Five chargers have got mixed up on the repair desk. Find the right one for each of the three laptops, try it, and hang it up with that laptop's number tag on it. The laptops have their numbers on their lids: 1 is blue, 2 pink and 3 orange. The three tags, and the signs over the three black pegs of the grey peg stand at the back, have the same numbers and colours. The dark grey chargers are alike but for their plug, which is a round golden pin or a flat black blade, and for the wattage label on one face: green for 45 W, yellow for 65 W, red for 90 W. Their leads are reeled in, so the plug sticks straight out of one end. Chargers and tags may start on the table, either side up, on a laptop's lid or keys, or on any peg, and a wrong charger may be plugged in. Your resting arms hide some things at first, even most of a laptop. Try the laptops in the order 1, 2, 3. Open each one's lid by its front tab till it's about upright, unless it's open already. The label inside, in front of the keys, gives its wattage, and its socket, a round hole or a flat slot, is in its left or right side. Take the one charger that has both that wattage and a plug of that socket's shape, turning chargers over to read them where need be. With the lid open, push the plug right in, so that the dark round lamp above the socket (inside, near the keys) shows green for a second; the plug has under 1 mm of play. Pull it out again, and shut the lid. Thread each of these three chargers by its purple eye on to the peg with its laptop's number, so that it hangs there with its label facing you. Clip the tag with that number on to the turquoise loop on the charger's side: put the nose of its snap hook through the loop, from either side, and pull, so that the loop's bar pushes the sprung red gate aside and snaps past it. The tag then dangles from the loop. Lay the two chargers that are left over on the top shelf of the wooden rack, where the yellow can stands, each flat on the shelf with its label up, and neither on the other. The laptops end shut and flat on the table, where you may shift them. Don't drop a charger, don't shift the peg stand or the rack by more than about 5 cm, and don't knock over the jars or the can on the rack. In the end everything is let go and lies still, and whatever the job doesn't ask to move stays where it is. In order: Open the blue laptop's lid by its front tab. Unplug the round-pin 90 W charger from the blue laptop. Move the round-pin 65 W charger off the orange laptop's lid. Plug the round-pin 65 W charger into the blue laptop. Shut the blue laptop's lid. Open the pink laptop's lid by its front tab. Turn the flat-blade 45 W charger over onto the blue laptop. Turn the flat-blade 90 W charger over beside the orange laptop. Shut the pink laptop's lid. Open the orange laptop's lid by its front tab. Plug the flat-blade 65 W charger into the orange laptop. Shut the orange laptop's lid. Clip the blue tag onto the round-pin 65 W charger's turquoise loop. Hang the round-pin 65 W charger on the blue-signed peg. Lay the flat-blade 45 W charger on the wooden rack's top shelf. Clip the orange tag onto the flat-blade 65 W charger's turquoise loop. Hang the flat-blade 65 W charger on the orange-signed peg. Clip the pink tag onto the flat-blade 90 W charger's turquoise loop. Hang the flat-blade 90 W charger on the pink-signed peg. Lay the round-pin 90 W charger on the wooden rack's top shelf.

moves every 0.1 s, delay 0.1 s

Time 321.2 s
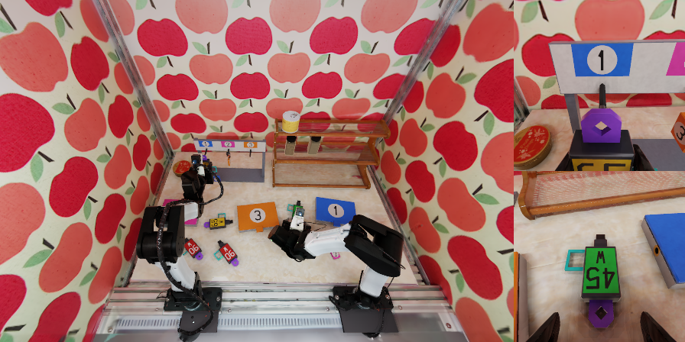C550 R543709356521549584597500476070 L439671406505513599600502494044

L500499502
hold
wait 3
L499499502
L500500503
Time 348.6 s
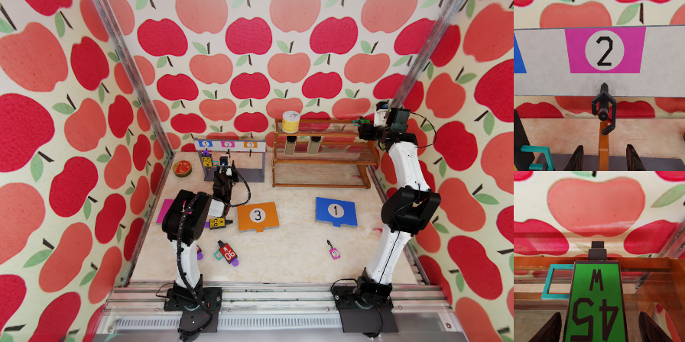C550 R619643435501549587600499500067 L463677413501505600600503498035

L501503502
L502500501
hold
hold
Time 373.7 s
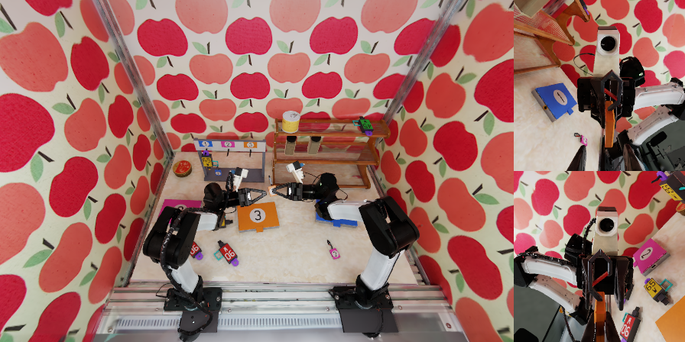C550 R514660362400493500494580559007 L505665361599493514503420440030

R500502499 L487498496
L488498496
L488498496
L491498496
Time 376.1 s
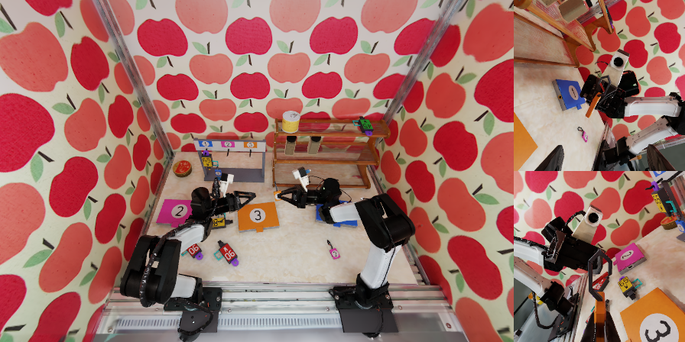C550 R520671363400496502499556583007 L493666358593505535519410462070

R514536499527498496494 L480533505474480509500
R514536498527498496494 L480533504474481509500
R514537498527498496494 L480534503474481509500
R514536498527498496494 L480534502473481509500
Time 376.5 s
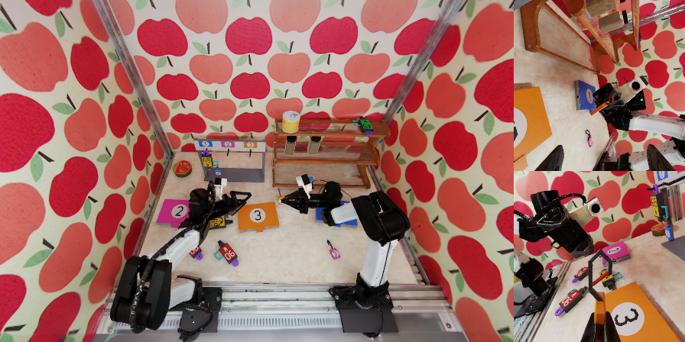C550 R524679364400499501501536593007 L489671358586517548529406482070

R514536498526498496494 L480530502473481508500
R511532498522498496494 L480527502474481508500
R509528497518498497494 L480522503476481508500
R505521496510498498494 L480519502477481508500
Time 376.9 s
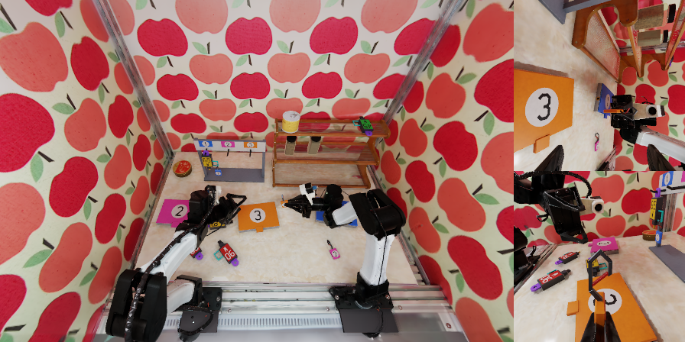C550 R529687364400502502503507600007 L482679357573537557537408513070

R503517496504497498494 L480519501477481508500
R502512497 L479519500476481508500
R502510498498498499494 L480519499476481508500
R502510498496498499494 L480519498476481508500
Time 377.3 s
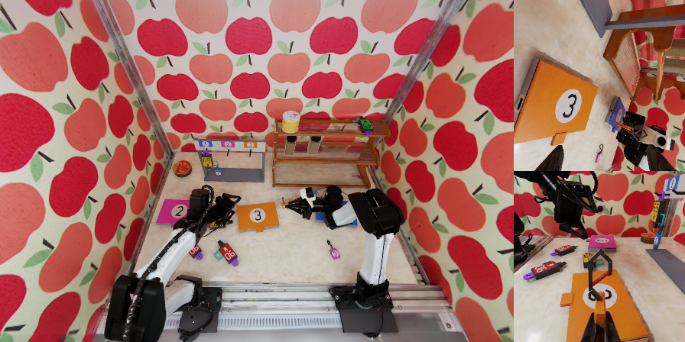C550 R529689364400502502502500600007 L477682357562551560538414535070

R502510498495498499494 L480521497476481508500
R501510498495498499494 L480523496475481509500
R500507499496499500494 L480523495475481509500
R500503500 L480522494475481509500
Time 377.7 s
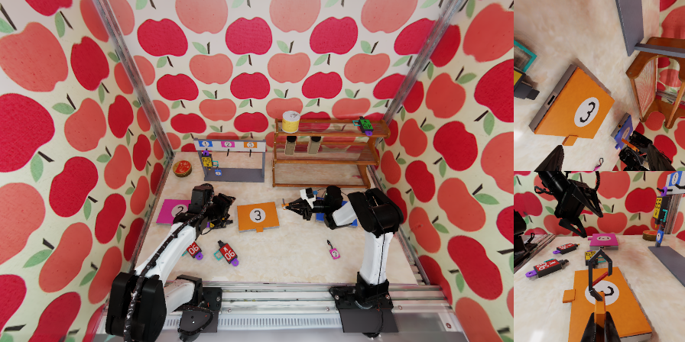C550 R529691363400503501501503600007 L472686357548566557534426557070

L479522494476481509500
R500497501 L478522493475481509500
R500497501 L477521492475481509500
R500497501 L477520492475481509500
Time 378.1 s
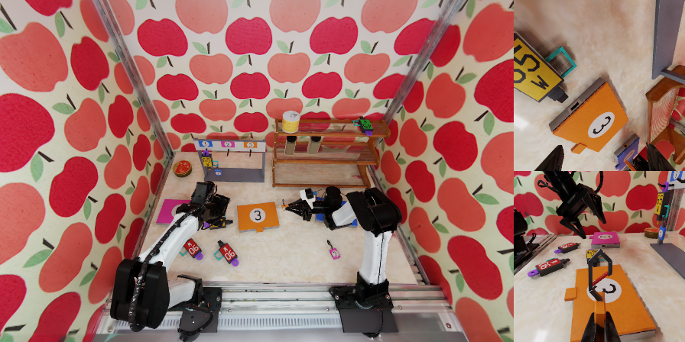C550 R529691363400503500500504600007 L466691357533582548526444579070

R500498501 L477520490476481509500
L476520489475481509500
L475520488475480509500
L474519488475480509500
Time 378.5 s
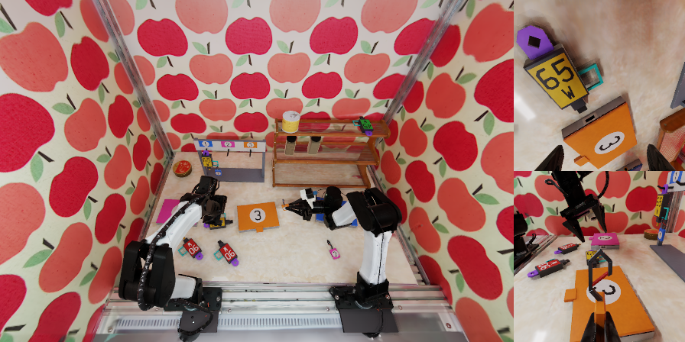C550 R530691363400503500500504600007 L462695356522590537515460590070

L476518487476482509500
L480514487480486508500
L483512486481488508500
L485510486483489507500
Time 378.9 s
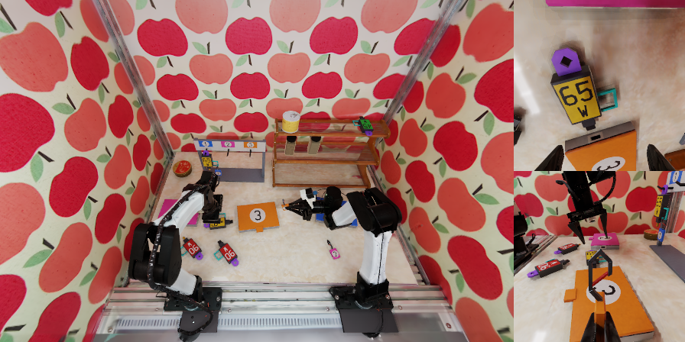C550 R529691363400503500500504600007 L457699356512597523501477597070

L485510487483490507500
L485510487484490506500
L487508487486493506500
L488508486486493506500
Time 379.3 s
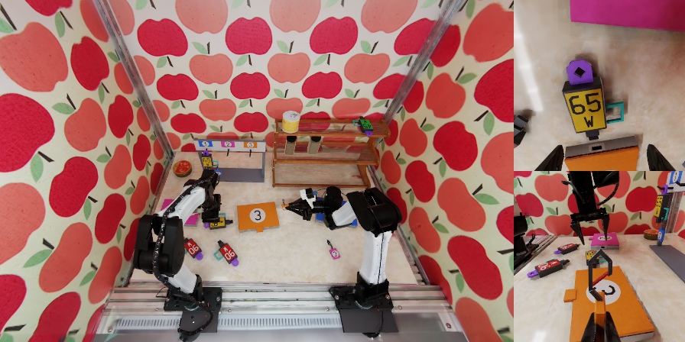C550 R529691363400503500500504600007 L455701356508599515493486599070

L488508486485493506500
L489507487486493506500
L490505487488495505500
L492503487490497504500
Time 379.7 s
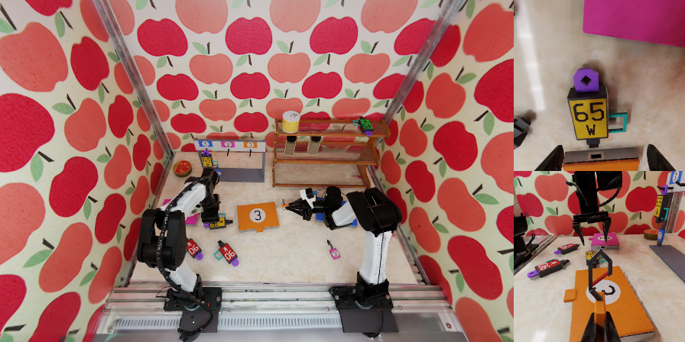C550 R529691363400503500500504600007 L454702356506599510489491599070

L493503487491498504500
L494503488492499504500
L494503489492499504500
L495502489493499503500
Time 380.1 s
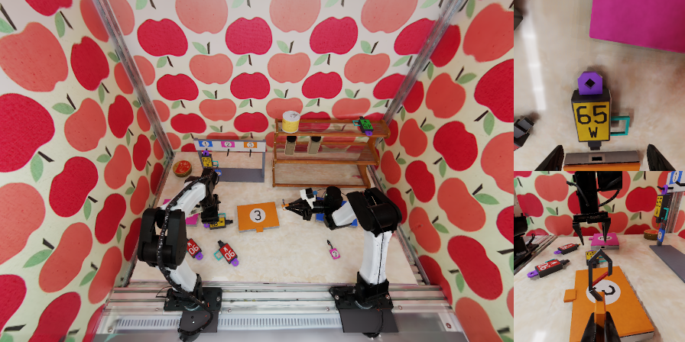C550 R529691363400503500500504600007 L453702355505600508487493599070

L497501491494499502500
L498501493496500501500
L499501496
L500501498
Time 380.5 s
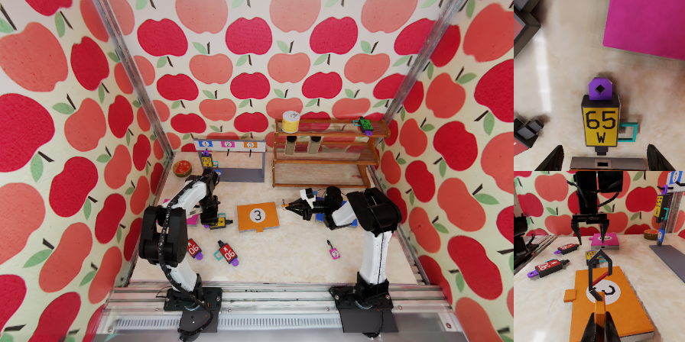C550 R529691363400503500500504600007 L452703353503600502487498599070

hold
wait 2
L502510500
L503519500
L503519500
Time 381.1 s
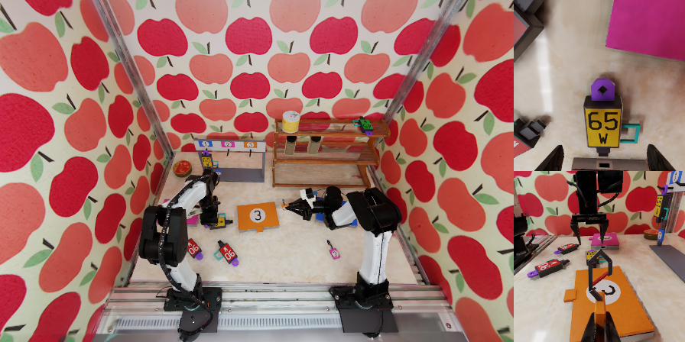C550 R529691363400503500500504600007 L452704353503600502487499599070

L503522500
L503519502
L503520502
L503519501
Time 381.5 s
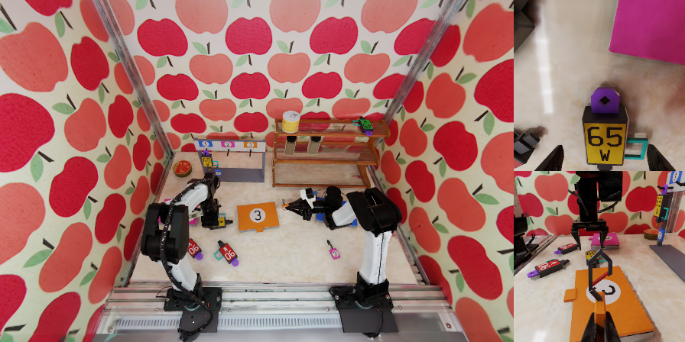C550 R529691363400503500500504600007 L452709352502600500487500599070

L503516502
L503513502
L503512502
L503513501
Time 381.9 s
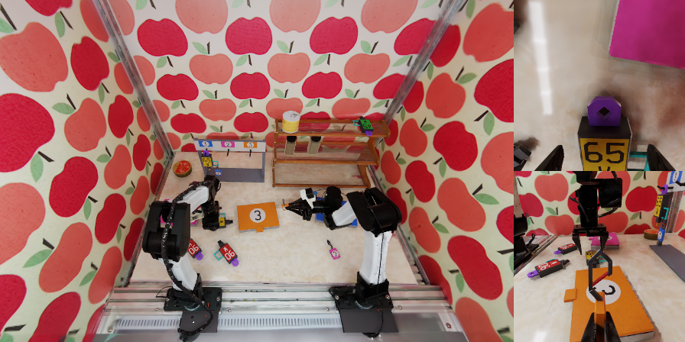C550 R529691363400503500500504600007 L452712353502600501487499599070

L503514500
L503512499
L503509499
L503506500
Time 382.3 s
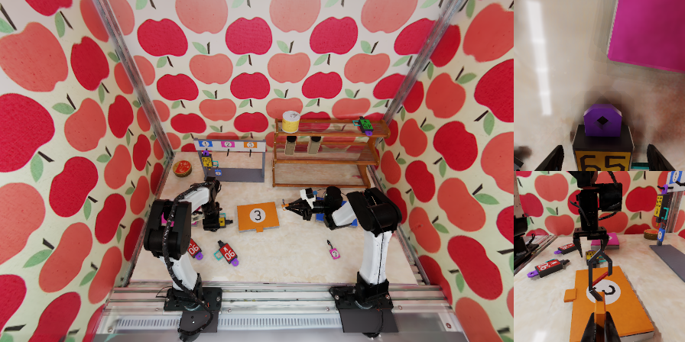C550 R529691363400503500500504600007 L452715353502600501487499599070

L503505499
L503505499
L502504498
L501503499
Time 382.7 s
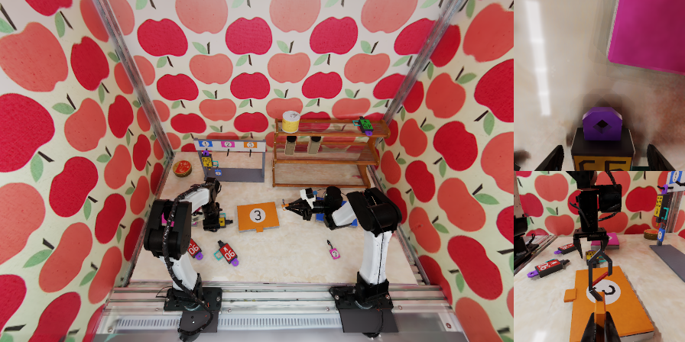C550 R529691363400503500500504600007 L452716353503600502487499599070

hold
hold
hold
hold
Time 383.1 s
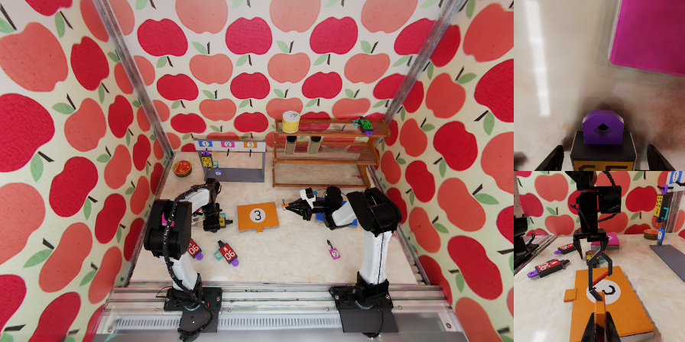C550 R529691363400503500500504600007 L452717353503600502487498599070

hold
L501500500500500500460
L501500500500500500460
L500500500500500500460
L500500499500500500460
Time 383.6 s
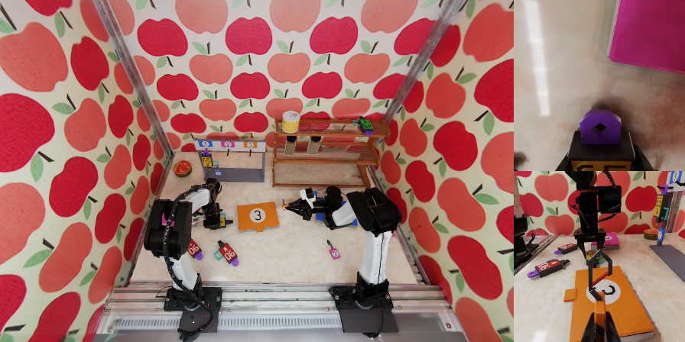C550 R529691363400503500500504600007 L452717353503600502487498599044

L500500500500500500460
L500500500500500500460
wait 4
R487497494501500499494 L500490499
R474494487502501499494 L500480499
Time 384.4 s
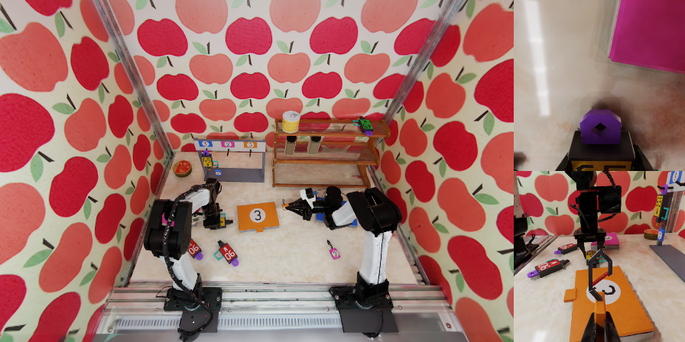C550 R529691363400503500501504600007 L452717353503600502487498599044

R475493487 L500480499
R482487488503501500494 L502465501502502501490
R493483494503502500494 L505452505505503502490
R497482496502502500494 L506445507507504503490
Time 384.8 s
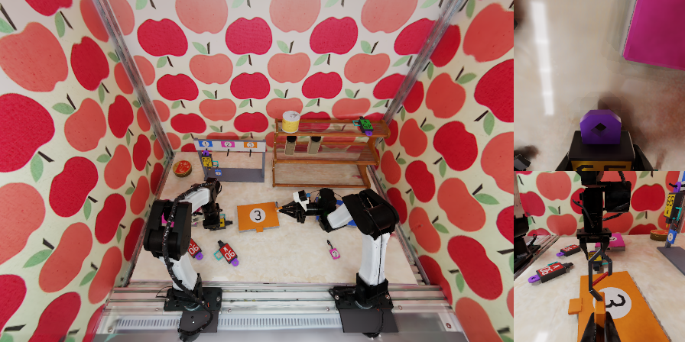C550 R523690360400504499500504600007 L453714351502600500487501599044

R497486495 L507443506509506506490
R498492495 L508446502509508509490
R498497494 L509448500509508511490
R498497494 L510447502512510513490
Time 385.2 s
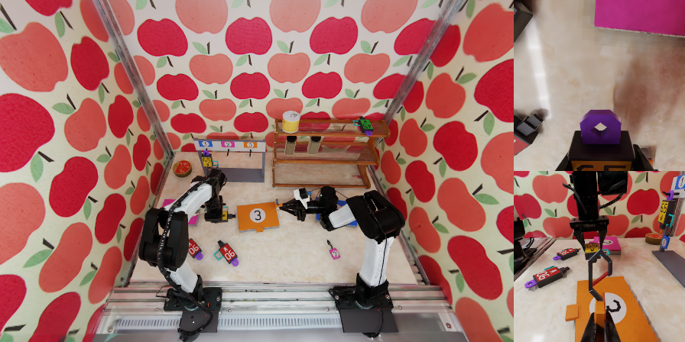C550 R523687360400504502502502600007 L457700353498600507496492600044

R498497494 L510446505514511514490
R498496493 L505456504512508512490
R498496494 L506461506514508513490
R499496497 L507466506516510515490
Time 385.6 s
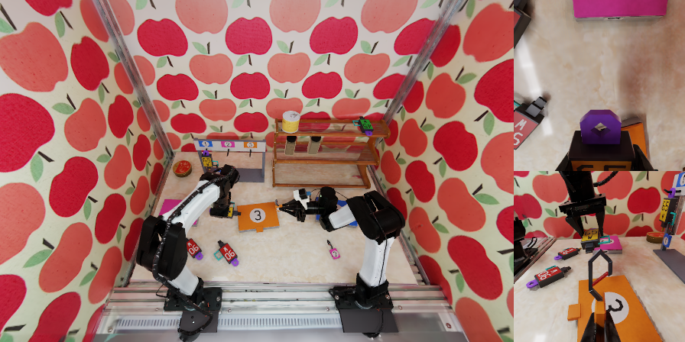C550 R522687359400504501501503600007 L463689354489598518510483598044

R500498499 L511468508518512517490
L514468511521514516490
L513469514522513516490
L513470516523513516490
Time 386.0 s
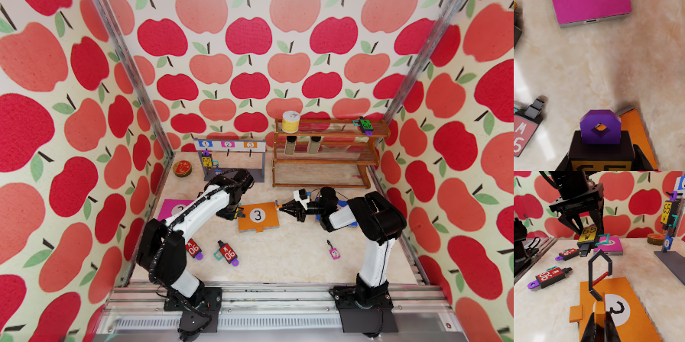C550 R522686359400504501501502600007 L469685353479593531528476593044

L513472515523514517490
L513473515523515517490
L514472516523515517490
L515469517524515517490
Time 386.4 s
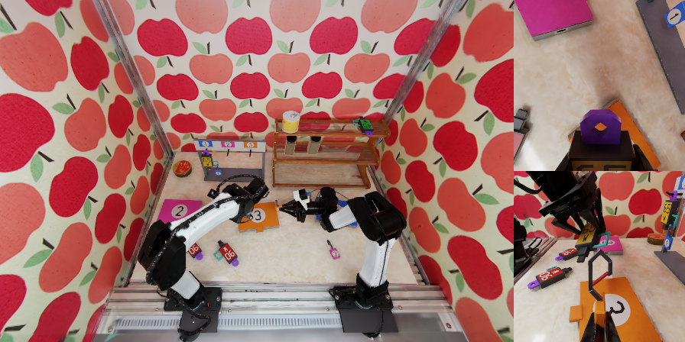C550 R522686359400504501501502600007 L475682354472583548548469582044

L516468517524515516490
L516468516524515516490
L517467516525515516490
L518464516525515516490
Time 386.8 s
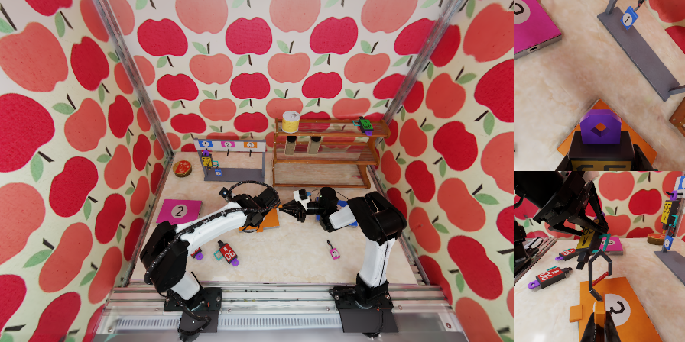C550 R522686359400504501501502600007 L482680356470568567569467564044

L520462516525515515490
L520461516526515515490
L521460516526515514490
L522459515526515514490
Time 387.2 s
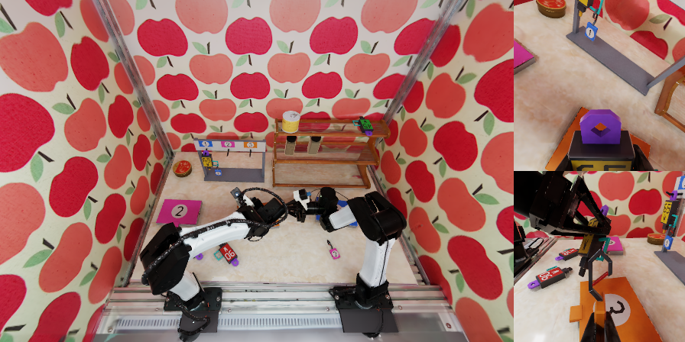C550 R522686359400504501501502600007 L487679358474554580584471547044

L524456515526514513490
L525454514526514512490
L525450513526514511490
L524448512526513509490
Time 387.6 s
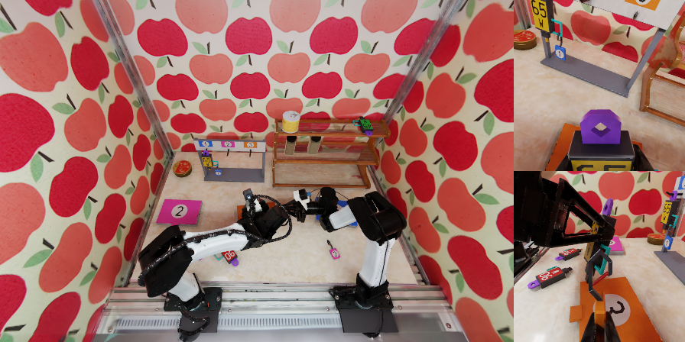C550 R522686359400504501501502600007 L494677360484537591595482524044

L518449510522509504490
L516450508520507502490
L514454507517506501490
L512461505515506501490
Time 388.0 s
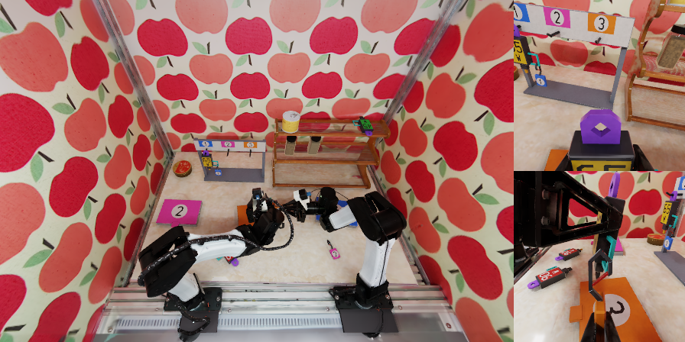C550 R522686359400504501501502600007 L499670363493523597599490509044

L511467504513505501490
L511471504512506500490
L511472504511506500490
L511472504511506500490
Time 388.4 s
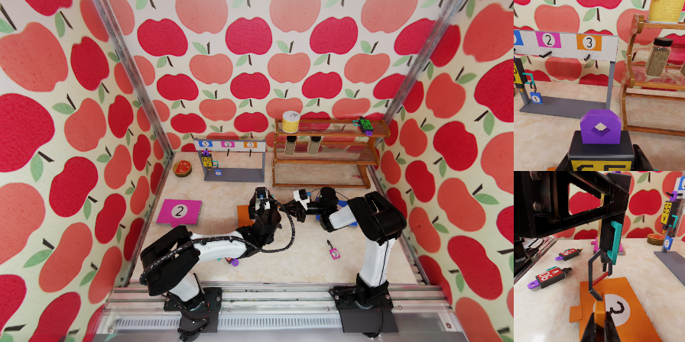C550 R522686359400504501501502600007 L502666364497515599600497503044

L510471504511506499490
L507474504510504498490
L505477503508503496490
L504478502507502495490
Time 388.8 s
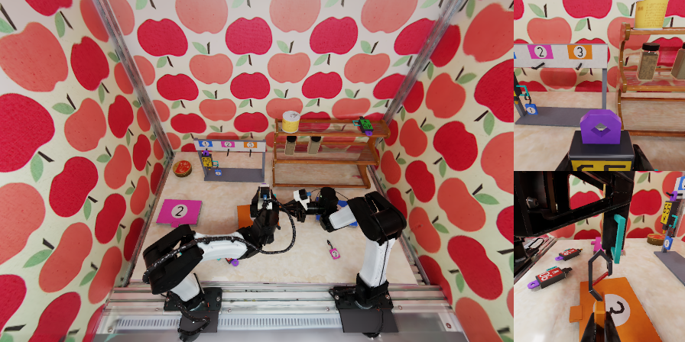C550 R522686359400504501501502600007 L504664365501510600600502499044

L503480501506502494490
L502481501505501494490
L501481501505501494490
L501482501505501495490
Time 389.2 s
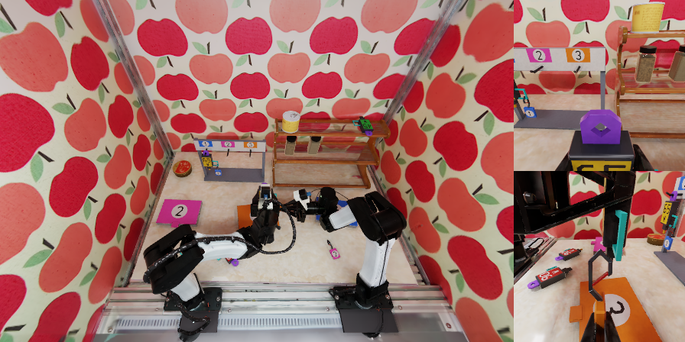C550 R522686359400504501501502600007 L504663365502509600600501498044

L501484501504501495490
L500487501503500496490
L500490501502500497490
L499492501502500497490
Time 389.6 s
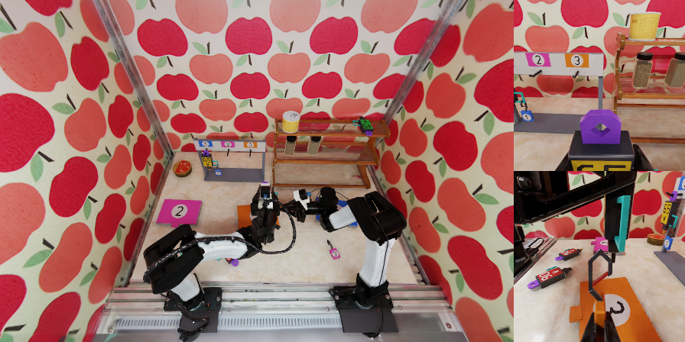C550 R522686359400504501501502600007 L505661365503506600600499497044

L499493501
L499494501
L499496501
L499498501
